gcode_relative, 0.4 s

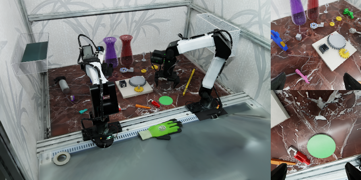R 145 -114 98, 5 4 -100, -42 -91 -6, 94. L 249 224 219, 67 -49 -56, -56 -83 5, 94. Camera -805 397 861, 76 -26 -60, -32 -95 0

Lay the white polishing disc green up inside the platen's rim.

T1 G91 G1 X-8.2 Y2.0 Z-14.3 A-0.6 B0.6 C-1.6 S94.2
T2 G91 G1 X-1.6 Y-1.6 Z-1.1 A-0.4 B-2.3 C-1.2 S94.2
